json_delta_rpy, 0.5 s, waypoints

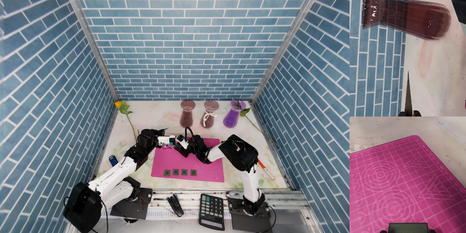R 313 92 14, 35 82 -47, 92 -39 -1, 35. L 308 180 188, 87 -32 -36, -42 -11 -90, 6. Camera -149 59 887, 63 7 -77, 10 -99 0

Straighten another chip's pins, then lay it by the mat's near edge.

{"right": {"position": {"x": -65.9, "y": -57.0, "z": 22.5}, "rotation": {"roll": -0.7, "pitch": 2.1, "yaw": 19.1}, "grip": 0.00}, "left": {"position": {"x": 0.0, "y": 0.0, "z": -0.3}, "grip": 0.00}}
